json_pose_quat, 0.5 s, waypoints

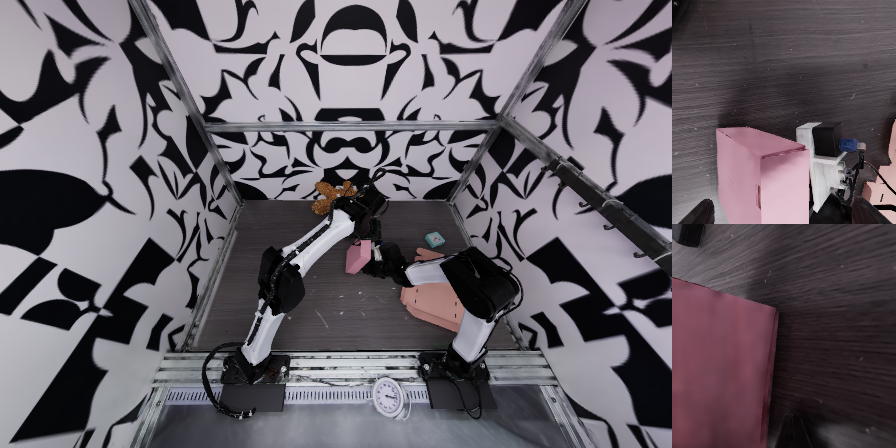R 349 -54 13, 41 59 -70, 3 -77 -63, 0. L 391 -47 185, 35 -24 -91, -11 -97 21, 80. Camera -48 65 802, 62 -1 -78, -1 -100 0
{"right": {"position": [0.349, -0.054, 0.013], "rotation": [0.332, -0.919, 0.059, -0.203], "gripper": 0.000}, "left": {"position": [0.391, -0.047, 0.185], "rotation": [0.114, 0.976, -0.036, 0.184], "gripper": 0.080}}

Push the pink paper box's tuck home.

{"left": {"position": [0.398, -0.039, 0.136], "rotation": [0.169, 0.969, -0.046, 0.175], "gripper": 0.064}}
